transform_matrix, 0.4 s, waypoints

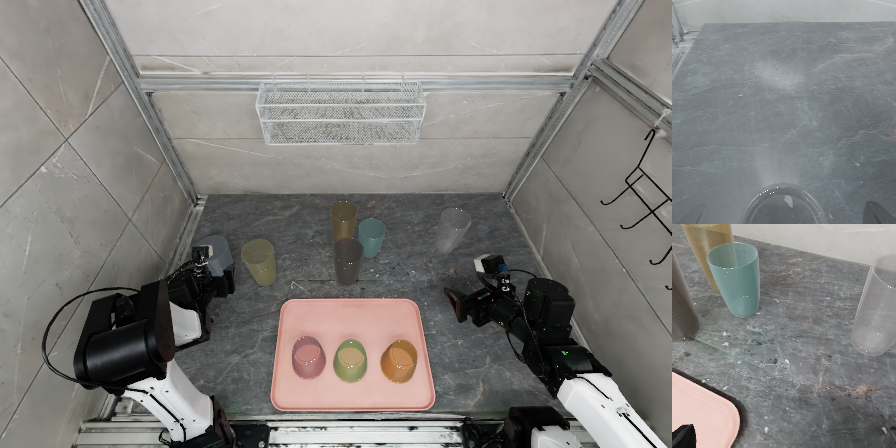R 290 -237 174, 81 38 -45, 42 -91 -1, 92. L 403 395 67, 92 -2 -40, -2 -100 1, 74. Camera -46 64 800, 64 0 -77, 0 -100 0
right matrix: 0.408 0.416 0.813 0.290 0.180 -0.909 0.375 -0.237 0.895 -0.007 -0.445 0.174; gripper: 0.092
left matrix: 0.398 -0.022 0.917 0.403 -0.004 -1.000 -0.023 0.395 0.917 0.005 -0.398 0.067; gripper: 0.074

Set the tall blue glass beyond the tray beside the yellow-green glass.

right matrix: 0.408 0.416 0.813 0.290 0.180 -0.909 0.375 -0.237 0.895 -0.007 -0.446 0.174
left matrix: 0.391 -0.019 0.920 0.404 -0.007 -1.000 -0.018 0.396 0.920 0.000 -0.391 0.069; gripper: 0.092
